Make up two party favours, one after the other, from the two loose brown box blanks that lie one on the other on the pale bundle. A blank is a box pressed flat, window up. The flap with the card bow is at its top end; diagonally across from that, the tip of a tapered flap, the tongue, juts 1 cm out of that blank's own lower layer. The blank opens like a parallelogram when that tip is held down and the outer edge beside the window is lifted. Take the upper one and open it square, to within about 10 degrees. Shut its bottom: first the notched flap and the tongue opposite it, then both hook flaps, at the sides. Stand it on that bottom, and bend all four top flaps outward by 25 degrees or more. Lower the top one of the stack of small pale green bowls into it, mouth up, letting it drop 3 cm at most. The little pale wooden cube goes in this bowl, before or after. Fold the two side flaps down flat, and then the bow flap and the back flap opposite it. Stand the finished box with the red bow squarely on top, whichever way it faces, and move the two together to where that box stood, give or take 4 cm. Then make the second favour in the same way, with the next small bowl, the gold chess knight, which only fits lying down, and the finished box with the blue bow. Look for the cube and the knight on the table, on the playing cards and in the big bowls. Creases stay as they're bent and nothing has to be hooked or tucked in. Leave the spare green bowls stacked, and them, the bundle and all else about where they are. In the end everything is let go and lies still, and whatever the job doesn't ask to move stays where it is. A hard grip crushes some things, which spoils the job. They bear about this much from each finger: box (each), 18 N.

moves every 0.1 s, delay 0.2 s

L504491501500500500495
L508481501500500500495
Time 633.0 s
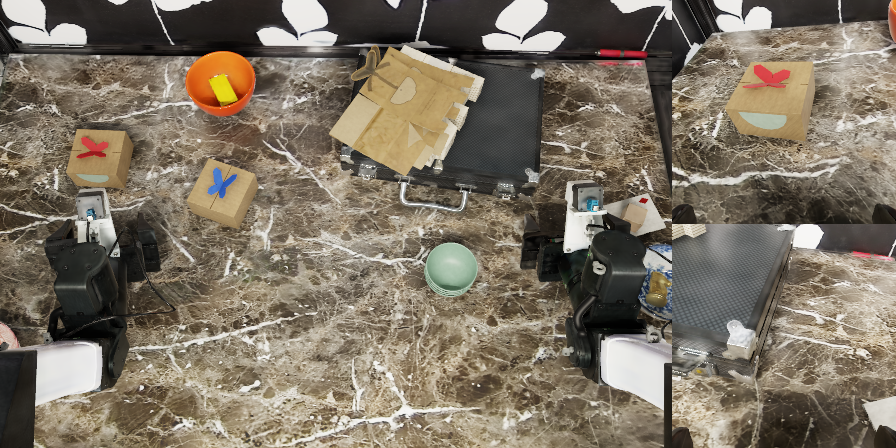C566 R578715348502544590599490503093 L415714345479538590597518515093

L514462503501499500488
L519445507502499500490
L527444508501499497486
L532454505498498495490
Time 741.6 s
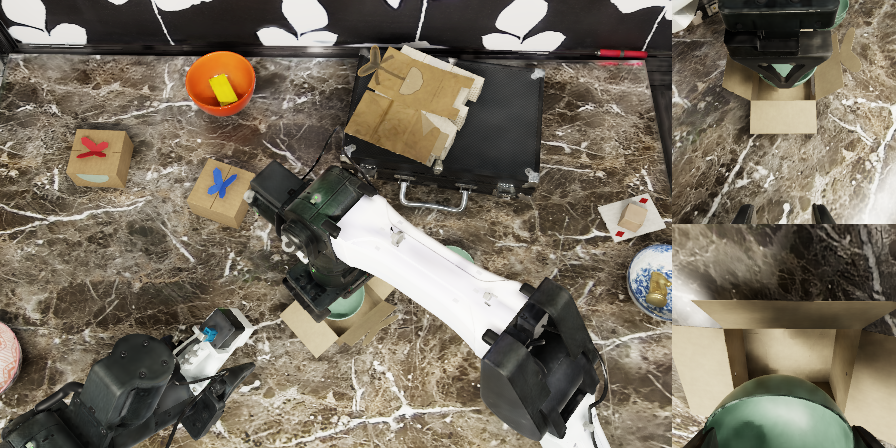C566 R498711318502600500575498566067 L469693292559564549563500423029

R503512502
R505514501
R504510501
R504509501
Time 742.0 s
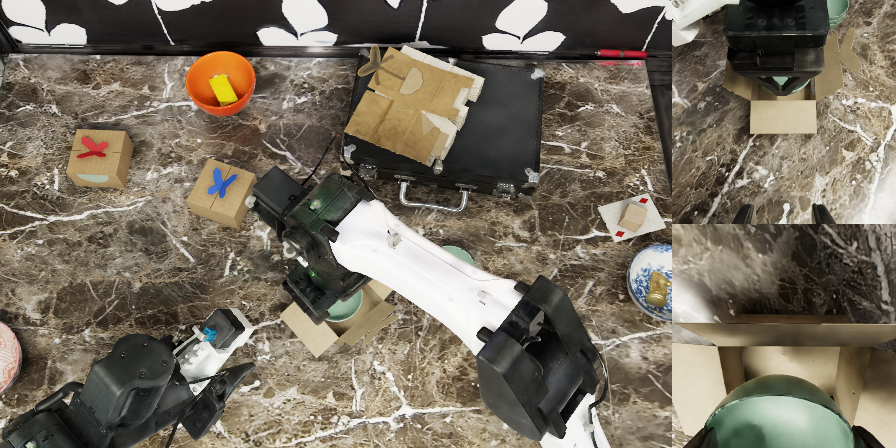C566 R497714318502600501575498566067 L469693292559564549563500423029

R504510501
R505512500
R505512500
R505510500
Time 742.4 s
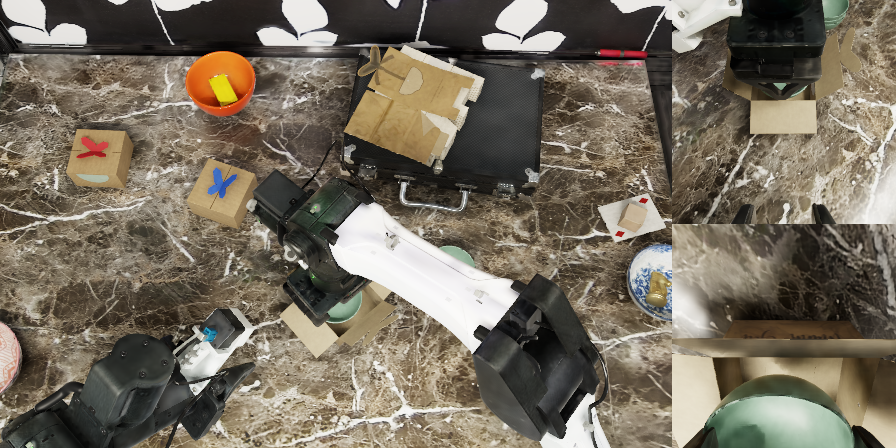C566 R497716318501600501575498566067 L469693292559564549563500423029

R505508500
R505506500
R505505500
R506505499
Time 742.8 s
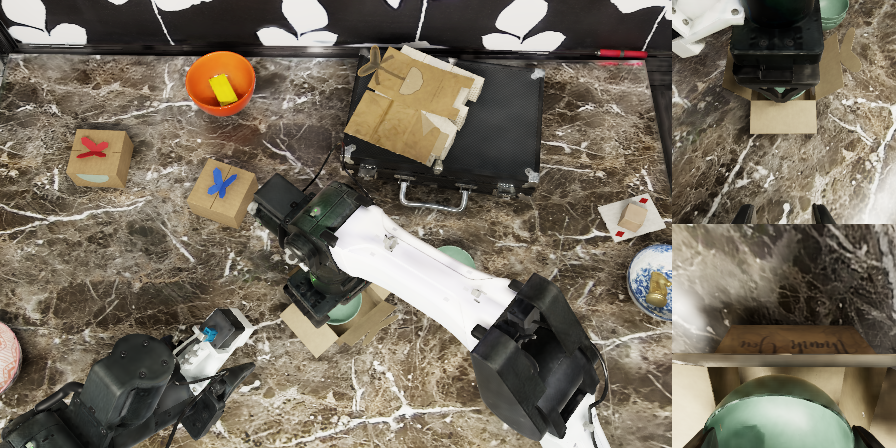C566 R497718318501600501575499566067 L469693292559564549563500423029

R506505499
R506504500
R503501501
hold
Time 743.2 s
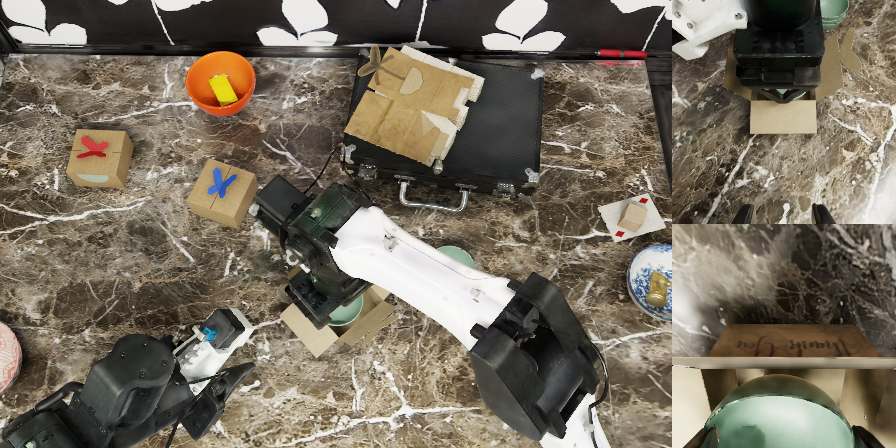C566 R498719318502600501575498566067 L469693292559564549563500423029

hold
hold
hold
hold
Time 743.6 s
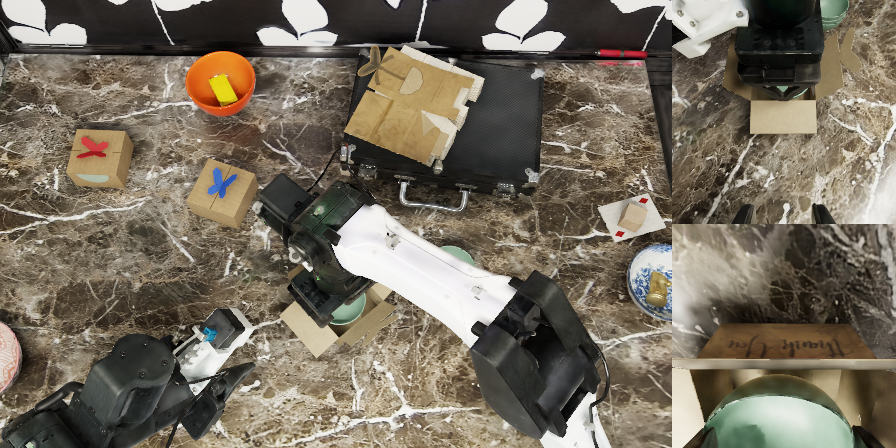C566 R498719318502600500575499566067 L469693292559564549563500423029

R500500499499500500514
R500500499499500500507
hold
hold
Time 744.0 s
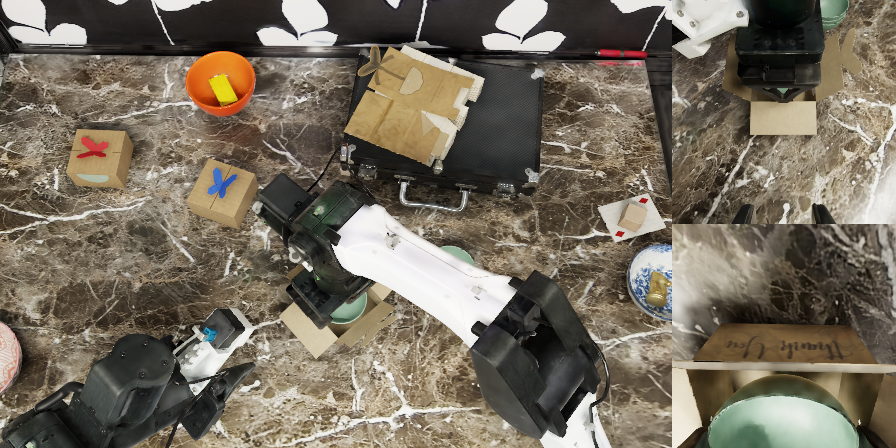C566 R498719318502600500575499566075 L469693292559564549563500423029

hold
hold
hold
hold
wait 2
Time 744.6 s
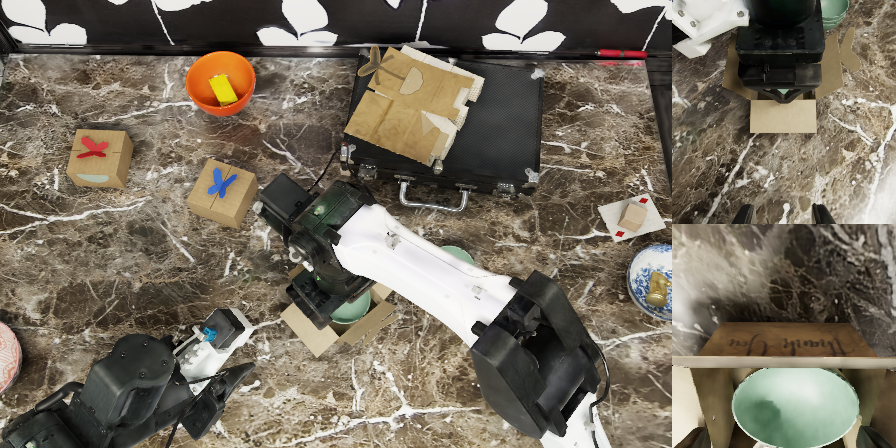C566 R499719318502600500575499566074 L469693292559564549563500423029

hold
R499488500
R499476501
R502457502501501501500
R507445502
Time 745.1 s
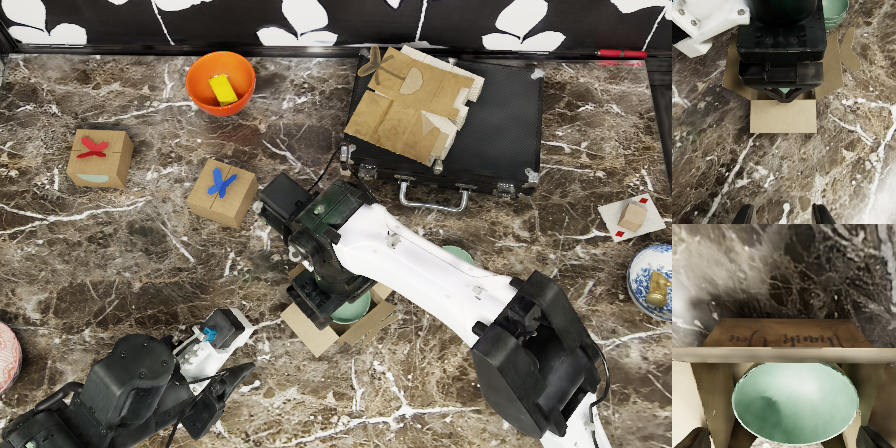C566 R499718318502600500575499566074 L469693292559564549563500423029

R524456503500506499500
R539470504500509498500
R546484504500511498500
R547488507502511499495
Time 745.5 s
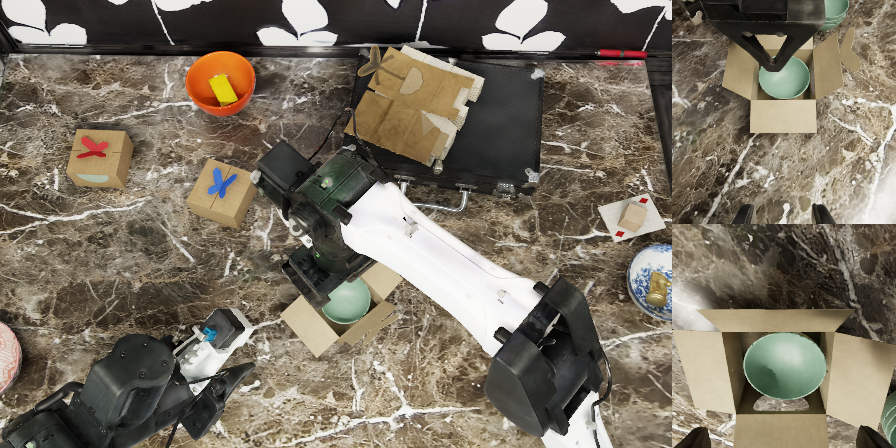C566 R500705321500600502577499564074 L469693292559564549563500423029

R543489509505511501495
R540492511506511502500
R539493515507512503500
R539494517508512503500
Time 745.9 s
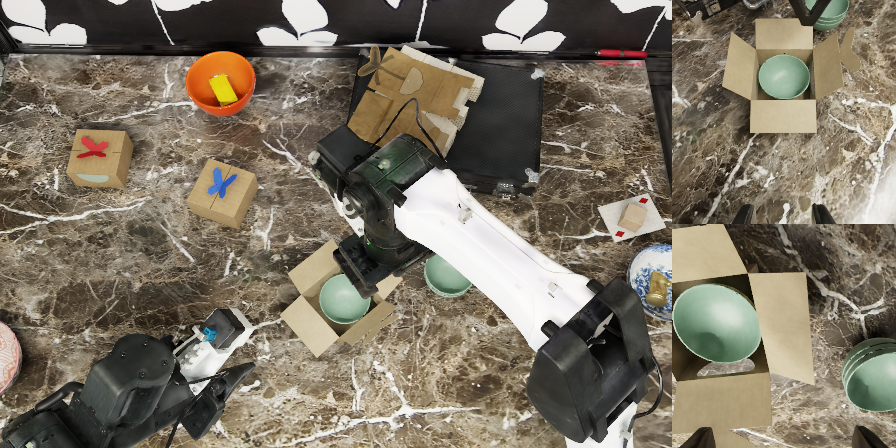C566 R516703322503600498584499555070 L469693292559564549563500423029

R538495517508512502500
R538495517509511502495
R539495518509511502495
R540496517509511501500
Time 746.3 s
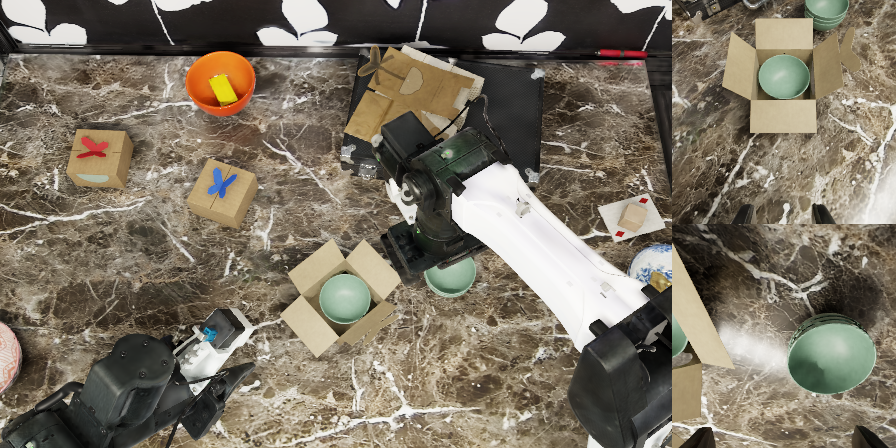C566 R530704325501600500591499542069 L469693292559564549563500423030

R541495518509511501500
R541496517508510500500
R540496516508510500500
R541496516508510500495
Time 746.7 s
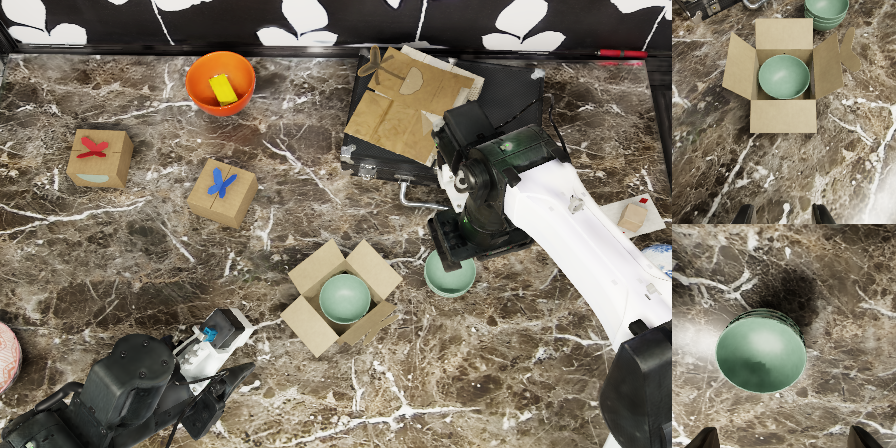C566 R543704329501600503596498529066 L469693292559564549563500423030

R541496516508510500495
R541496516508509500500
R541496516508509500500
R541496515508509499500
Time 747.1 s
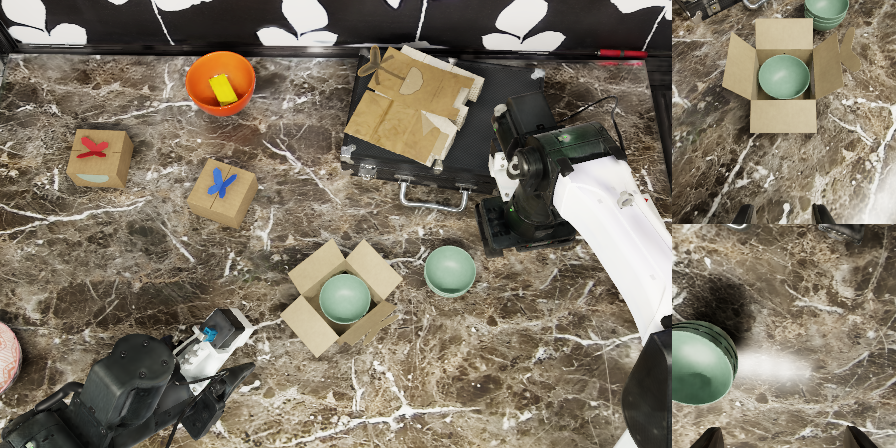C566 R557705333501600506599498516061 L469693292559564549563500423030

R539496515508509499500
R539496515508510500495
R540496516508510500495
R540497515507510500500
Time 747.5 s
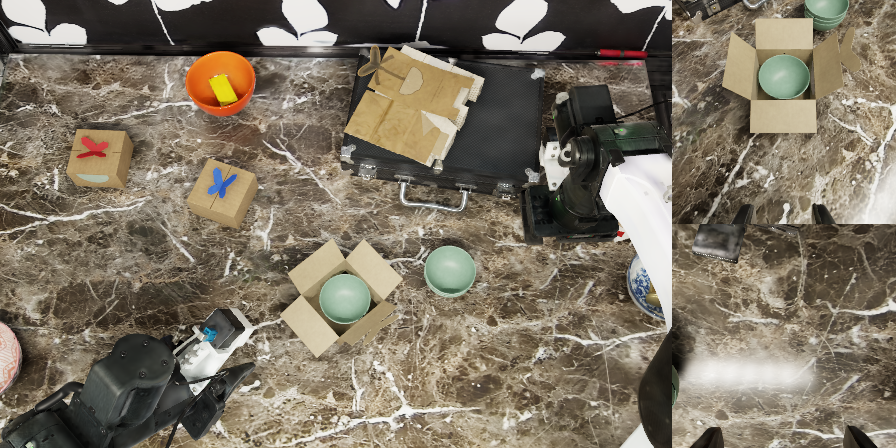C566 R571706336502600509600498503060 L469693292559564549563500423030

R540498516507510499500
R539499517506509499500
R536500519506509500500
R526499517506506500500
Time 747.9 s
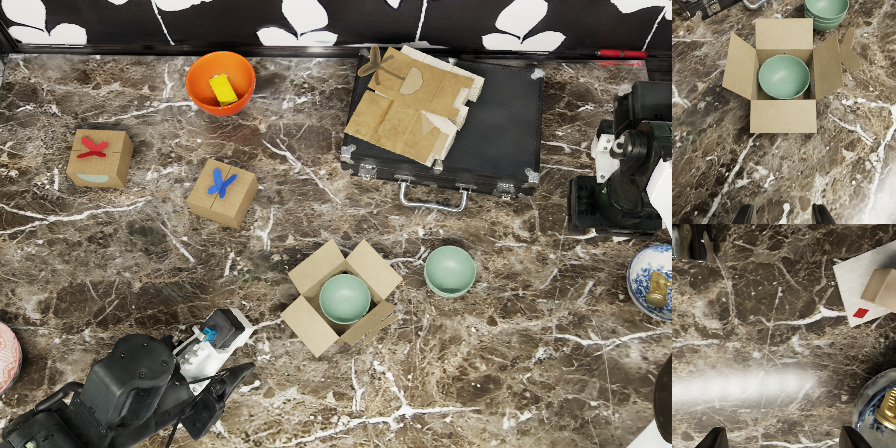C566 R586706339504599512599497490057 L469693292559564549563500423030

R521498516506505500495
R517497515506504500495
R517497516506504500500
R517498515505504499500
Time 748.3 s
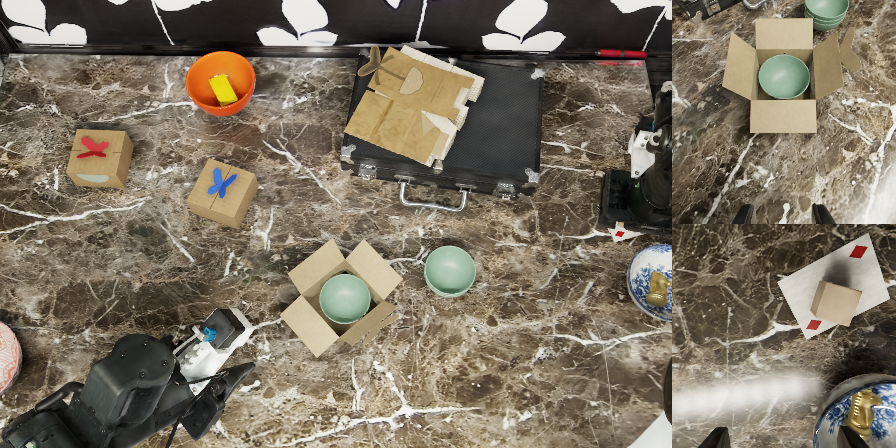C566 R595707341505599513598497481054 L469693292559564549563500423030

R514497513505503499500
R511497513505502499500
R510496512505502499500
R510497512504502499500
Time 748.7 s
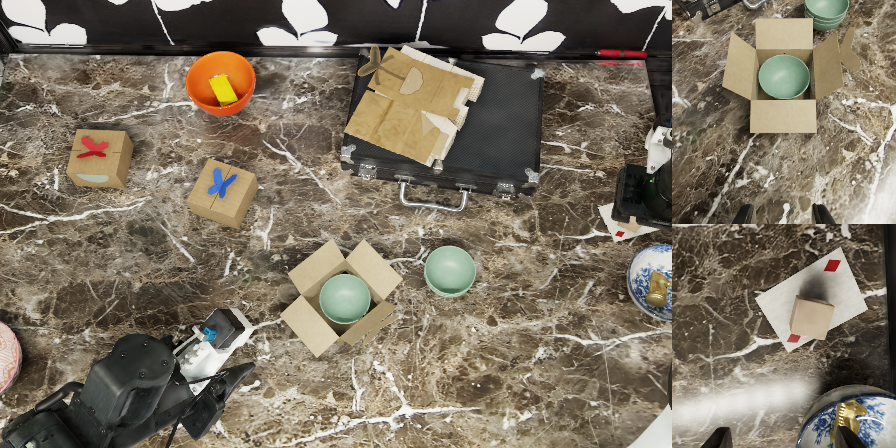C566 R600707343506599515597498477052 L469693292559564549563500423030

R510497512504502500500
R509497511504502500500
R506497509504501500500
R503497508504500499500
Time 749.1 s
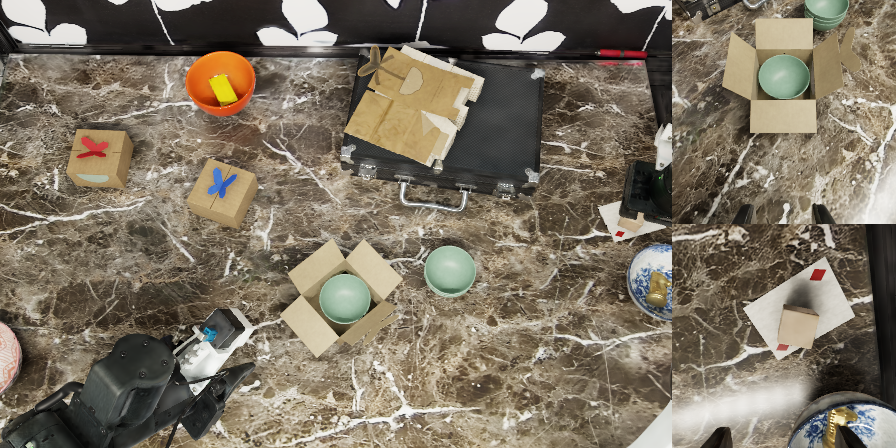C566 R603707344506599515597498474052 L469693292559564549563500423030

R501497508504500499500
R501497508504500499500
R501497508504500499500
R501497507503500499500
R501497506
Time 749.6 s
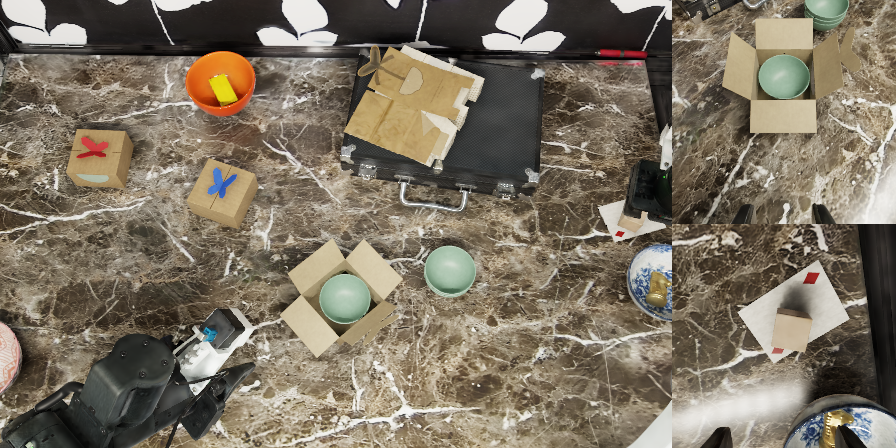C566 R604707344506599516596498474052 L469693292559564549563500423030

R500497504
R500498504
R500498502
hold
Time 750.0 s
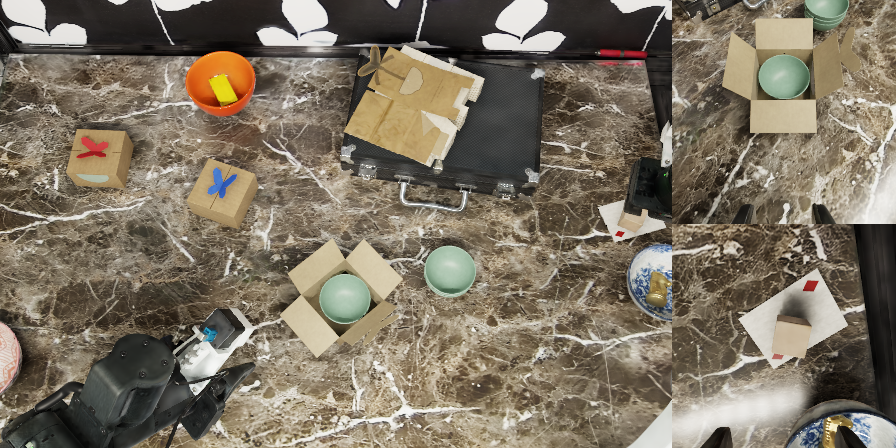C566 R604707345507598518596498474052 L469693292559564549563500423030

hold
hold
R501505502499502501500
R503510505497504501500
R504520509494508502500
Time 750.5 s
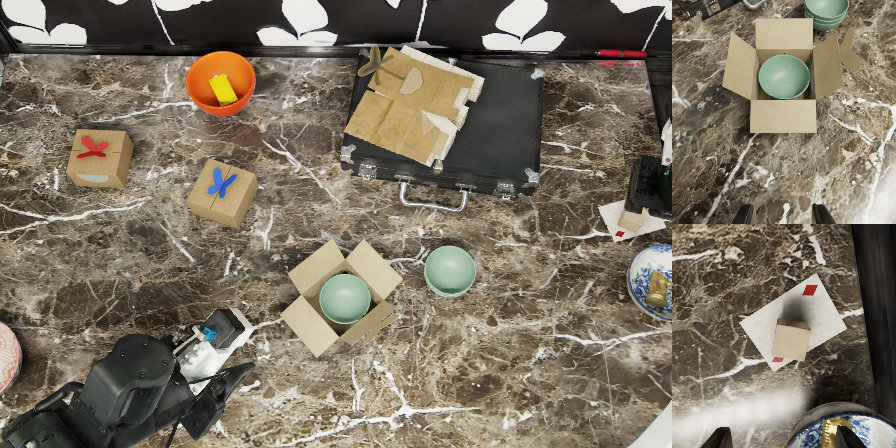C566 R605707346507598518596498474052 L469693292559564549564500423030

R505527511491511503500
R505531509489514504500
R505530506489514504500
R503520500491511503500
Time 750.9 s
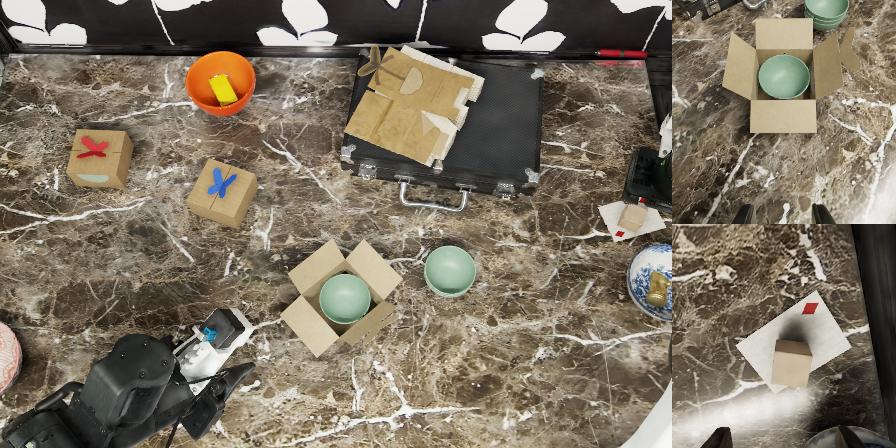C566 R606712351506599514595499468052 L469693292559564549564500423030

R501510495493508502500
R501502492496505501500
R501504493497504500500
R501510493497503500500
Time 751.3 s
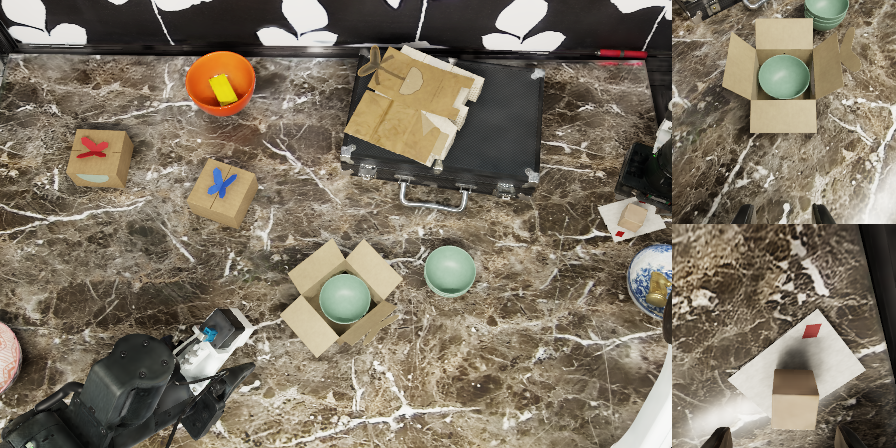C566 R607718354504600508592499460052 L469693292559564549564500423030

R501515493497502500500
R501519492496502500500
R501522492496502500500
R501519492496502500500
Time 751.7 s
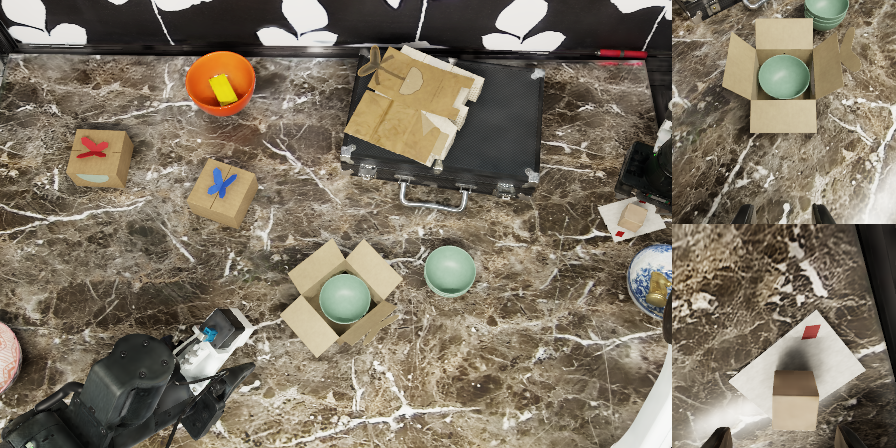C566 R607719354504600508591500459052 L469693292559564549564500423030

R501518492496502500500
R501517492496502500500
R501518492496501500500
R501520491496501501500
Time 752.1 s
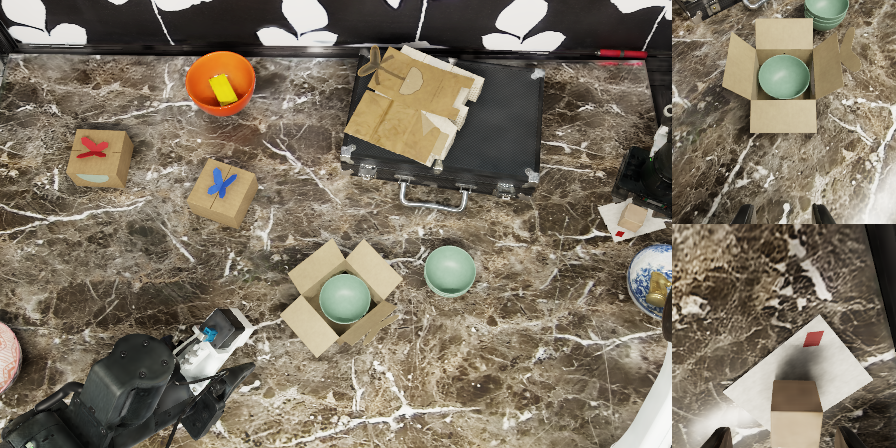C566 R607722354504600508591500459052 L469693292559564549564500423030

R501520491496501501500
R500516491496501501500
R500513491496501500500
R500511491496501500500
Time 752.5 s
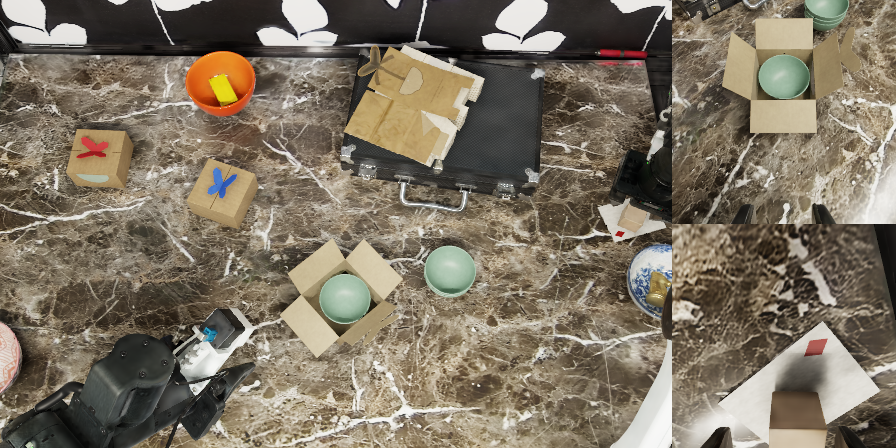C566 R607725354504600508591499459052 L469693292559564549564500423030

R500510490496501501500
R500510490496501501500
R500510490496501501500
R500509491496501500500
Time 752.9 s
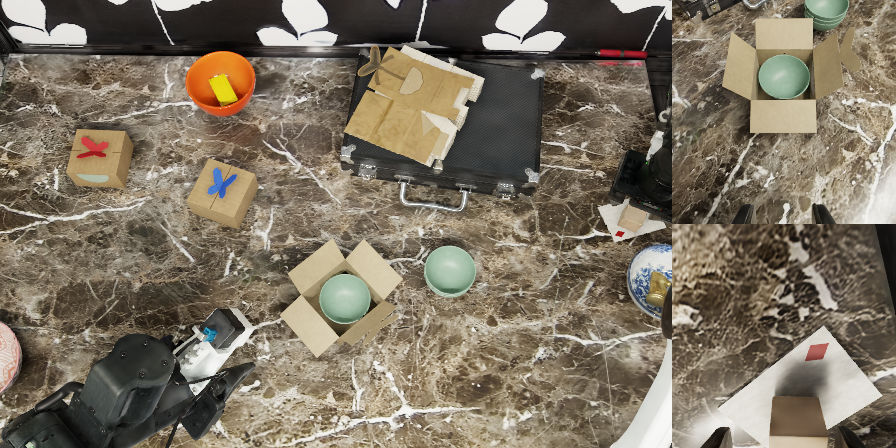C566 R607725355504600508591500459052 L469693292559564549564500423030

R501506494497501500500
R501503496
R502501498
R501500498
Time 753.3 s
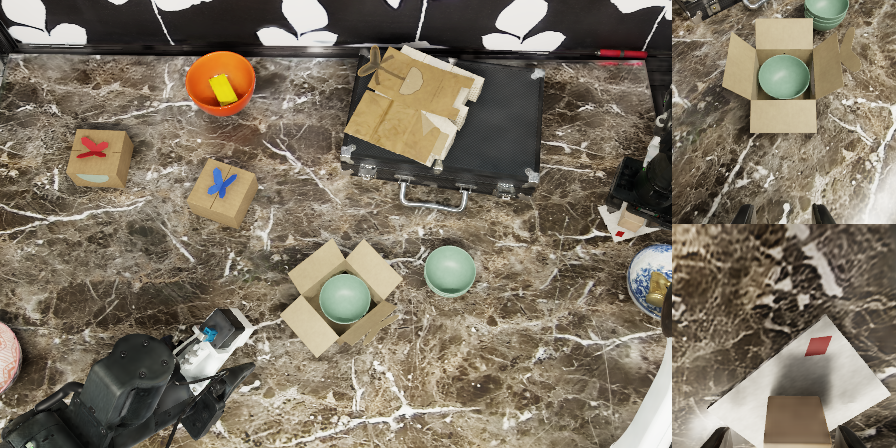C566 R607728353504600506591499459052 L469693292559564549564500423030

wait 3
R502500499500500500495
R503499498500500500495
R503499499500500500492
R502499499500500500492
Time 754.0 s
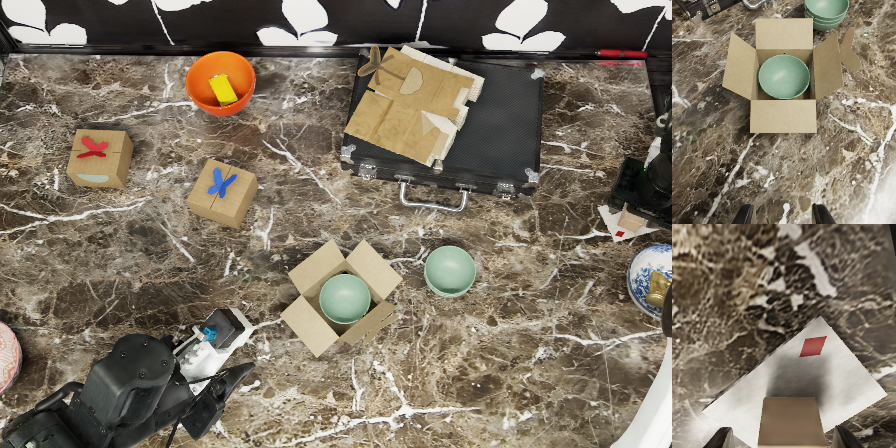C566 R608728352504600505591499458049 L469693292559564549564500423030

R501499500500499500492
R500499500500499500492
R500499500500499500492
R500499500500499500492
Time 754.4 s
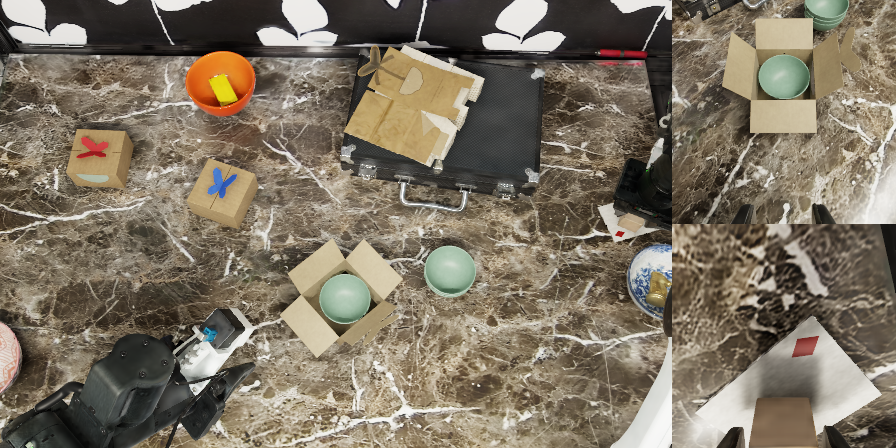C566 R608728352504600505590499457038 L469693292559564549564500423030

R500499500500499500492
R500499500500500500492
R500499500500500500492
R500499500500500500495
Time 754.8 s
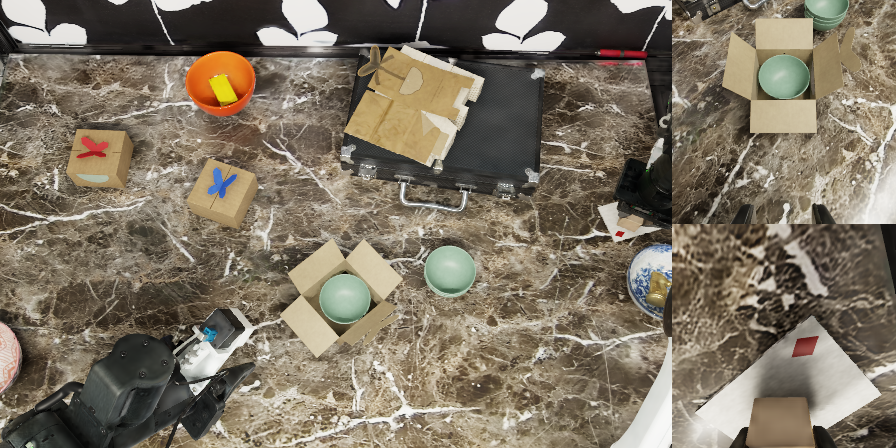C566 R608728352504600505590499457028 L469693292559564549564500423030

R500499500500500500495
R500499500500500500506
hold
R500487500
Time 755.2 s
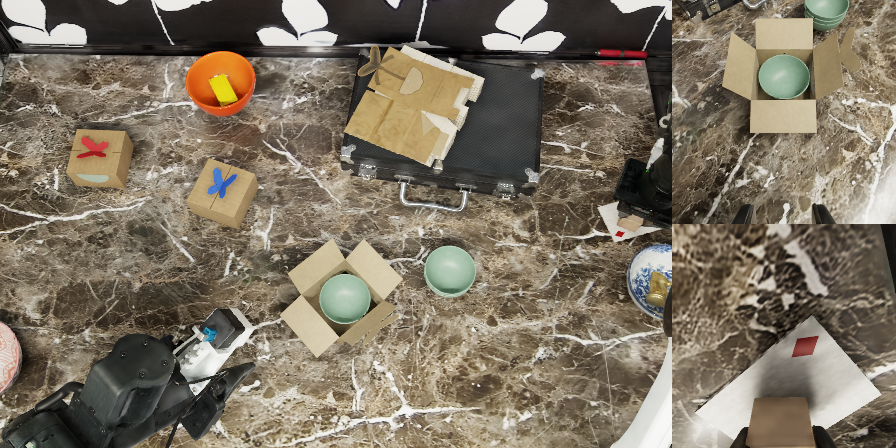C566 R608728352504600505590499457028 L469693292559564549564500423030

R500474501
R496453500501498500500
R492437500502497500500
R479444493502493500500
R466453486502489500500
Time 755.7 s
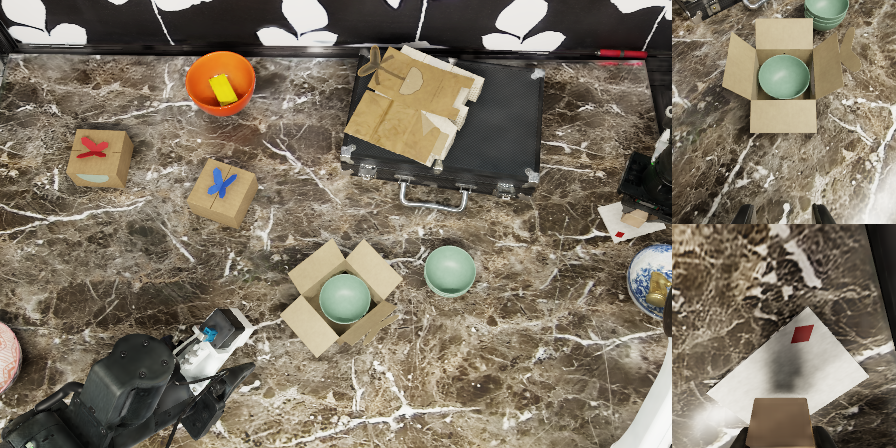C566 R608722352503600503590498457028 L469693292559564549564500423030

R457464482502486500500
R451476481502485500500
R453485482502485500500
R455488483502485500500
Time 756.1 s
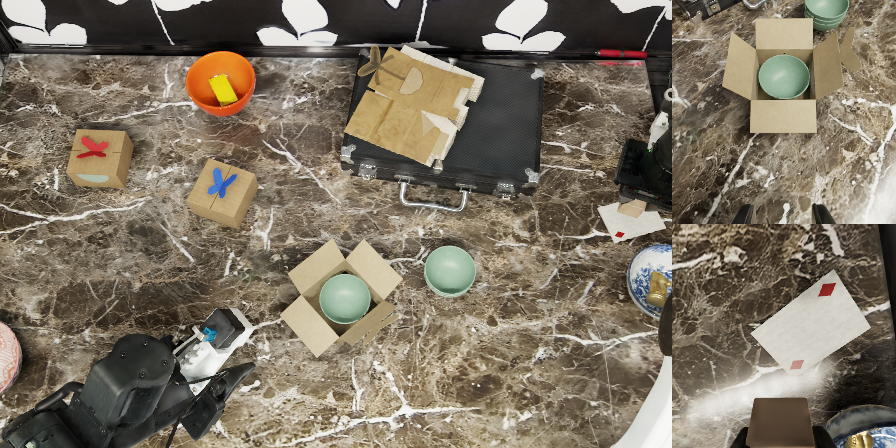C566 R600710349503600504594499466028 L469693292559564549564500423030

R470489492504489500500
R470487493505489500500
R467487492505489500500
R460487488505487500500
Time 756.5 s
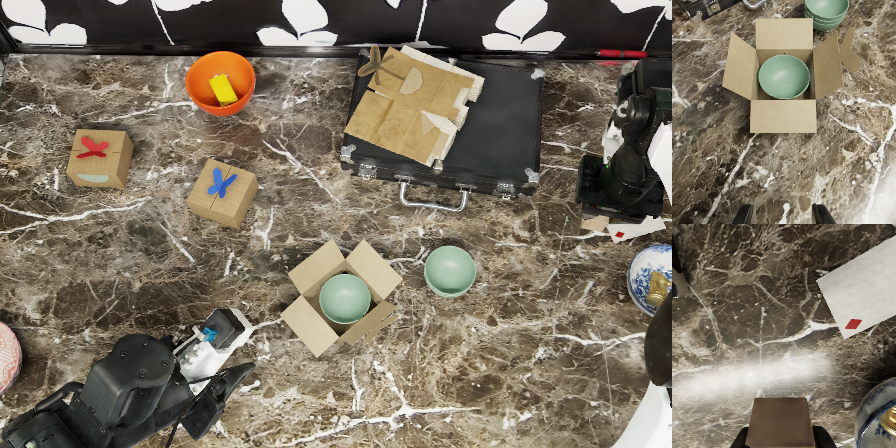C566 R586709344502600502598498479028 L469693292559564549564500423030

R467487493505489501500
R467487493506489501500
R465488492505489501500
R459489488505487501500
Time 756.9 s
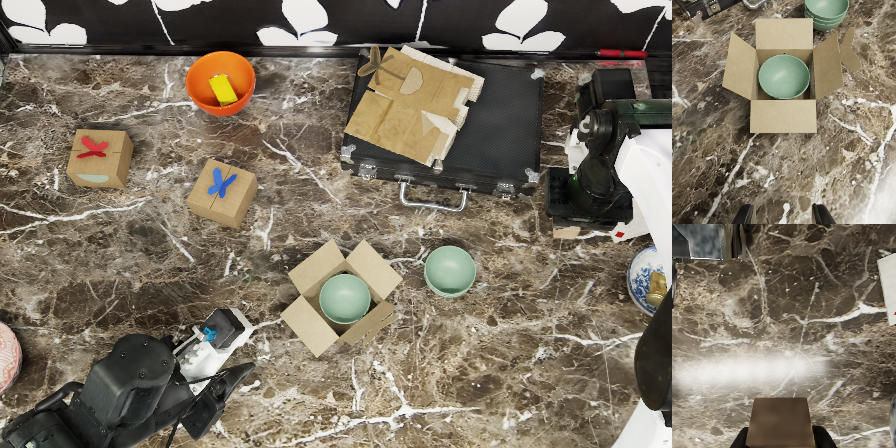C566 R576708340502600503600499491028 L469693292559564549564500423030

R466489492505489501500
R467489491505490501500
R466489490505490502500
R460489487505488502500
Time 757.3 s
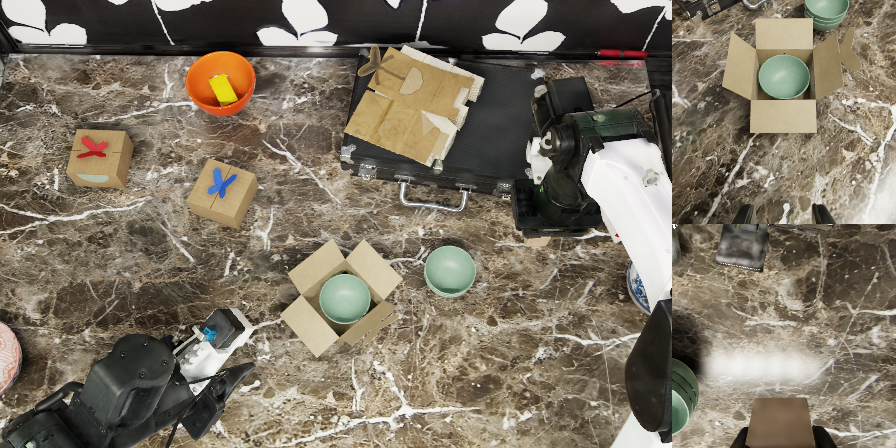C566 R565707337501600503600499503028 L469693292559564549564500423030

R467488490505490502500
R467488490505490502500
R466489489504490502500
R460489487504489502500
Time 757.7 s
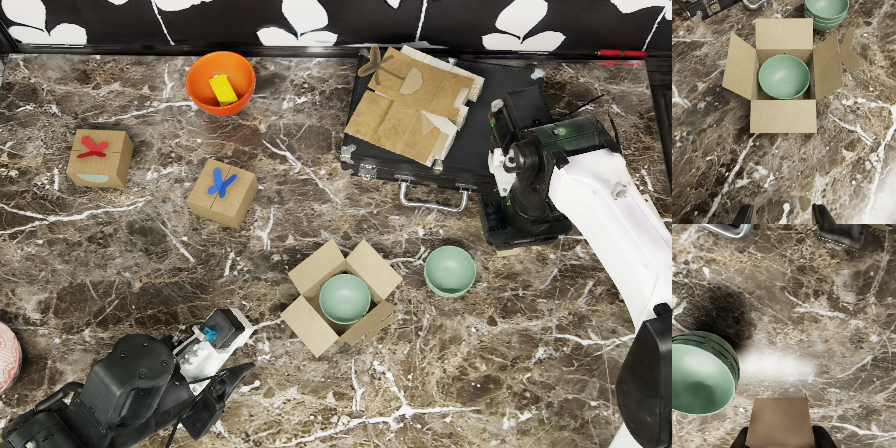C566 R554706334501600504599499515028 L469693292559564549564500423030

R467489489504491502500
R467488490504492502500
R466487490504492502500
R460486488504490503500
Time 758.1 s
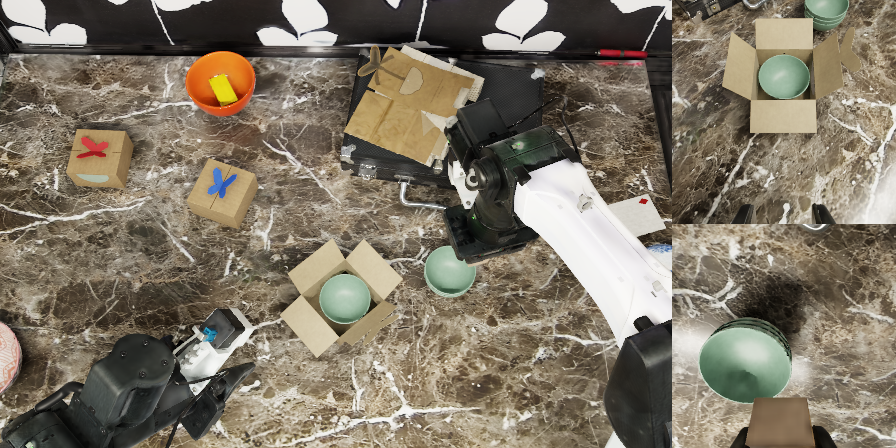C566 R544706330500600504596499528028 L469693292559564549564500423030

R466487492504492503500
R466489492504492503500
R464491491503491502500
R458491488502489502500
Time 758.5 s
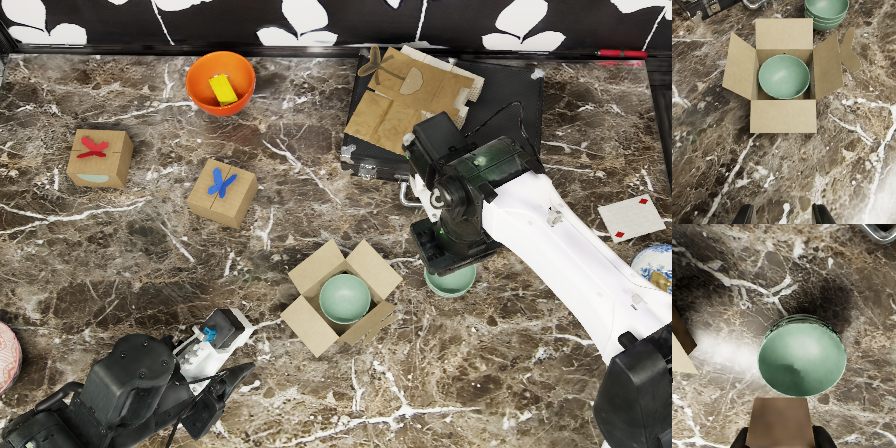C566 R533704326499600506592499538028 L469693292559564549564500423030

R465493490502491502500
R467494490501492502500
R465494489501492502500
R460493489501490502500
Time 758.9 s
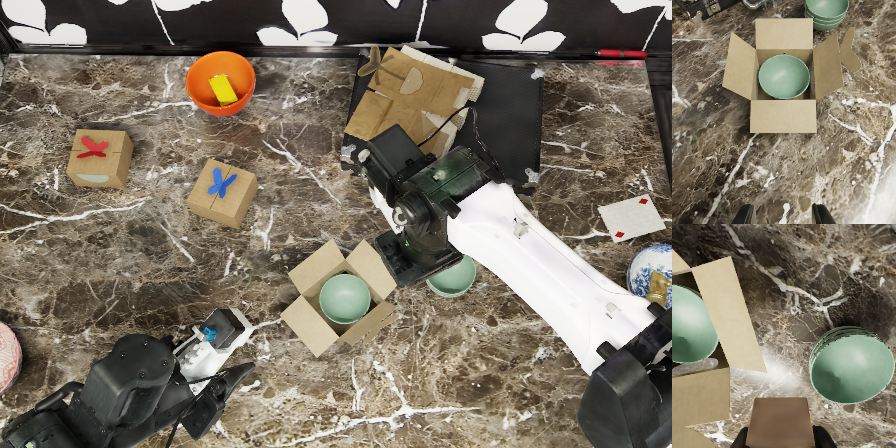C566 R522702323497600507587499549028 L469693292559564549564500423030

R465495489501491502500
R471495490501493501500
R476495492501494501500
R476494493501495502500
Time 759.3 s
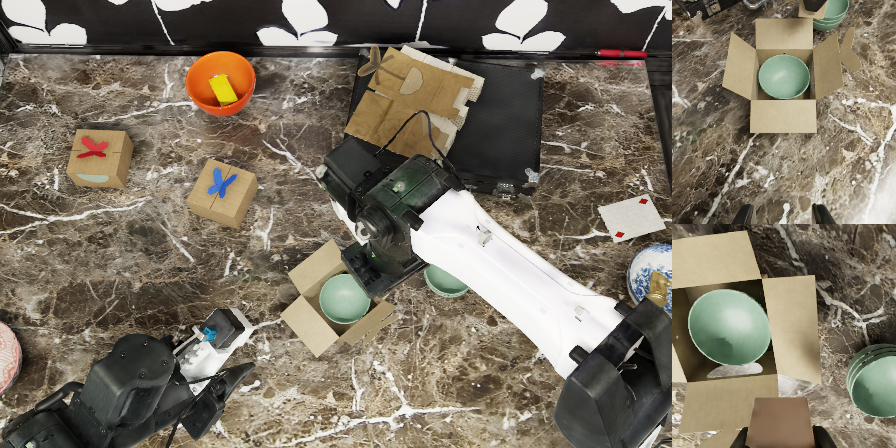C566 R512702320496600507582499557028 L469693292559564549564500423030

R478494492501495502500
R481495493501495502500
R484495495501496502500
R485496496501496502500
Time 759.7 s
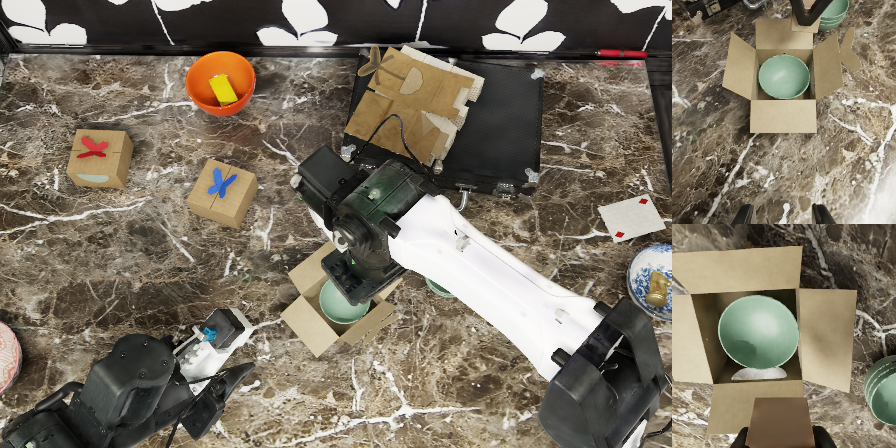C566 R507701319496600507579499562028 L469693292559564549564500423030

R485496496501497502500
R484496495501496502500
R484496495501496502500
R487496496501497502500
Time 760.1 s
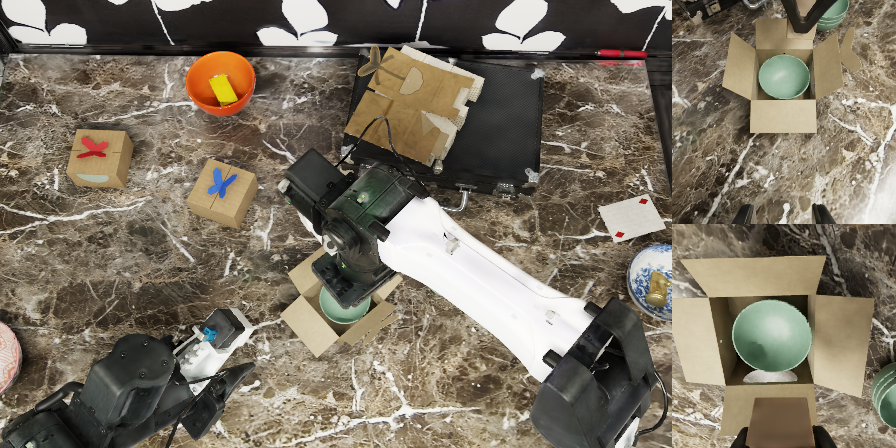C566 R504701318496600507577499564028 L469693292559564549564500423030

R490496498
R492496499
R493496499
R493496499
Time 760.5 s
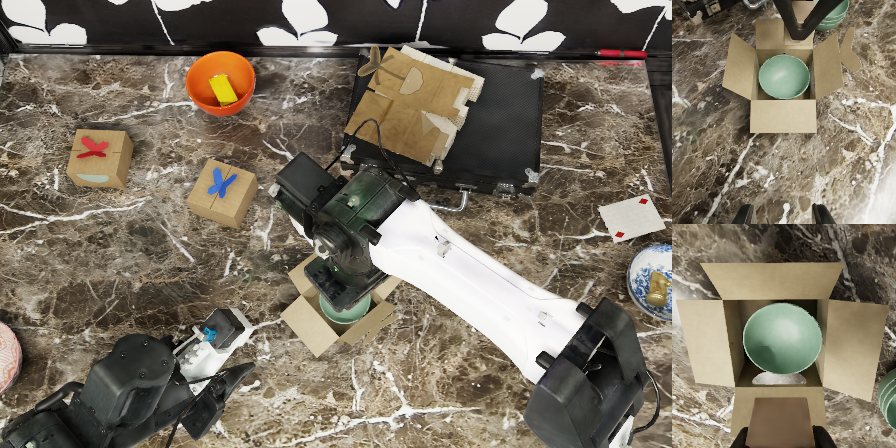C566 R502701317496600507576499565028 L469693292559564549564500423030

R493496499
R493497499
R495498499
R497499499
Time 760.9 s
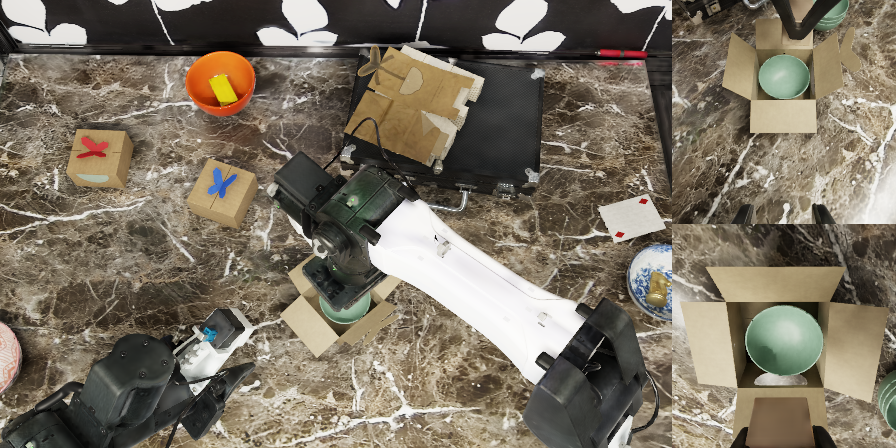C566 R501700317495600507576499565028 L469693292559564549564500423030

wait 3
R499507501
R498514503
R497525505
R498536507
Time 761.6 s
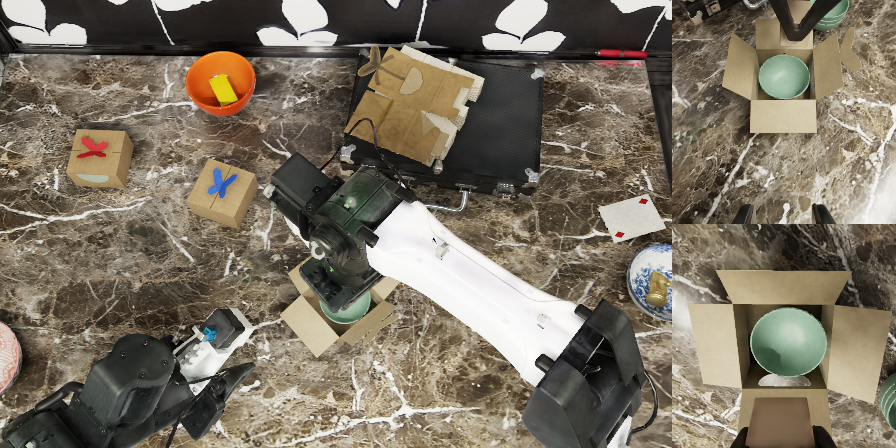C566 R500700317494600508575499566028 L469693292559564549564500423030

R498542508
R497540510
R496529510
R497522508
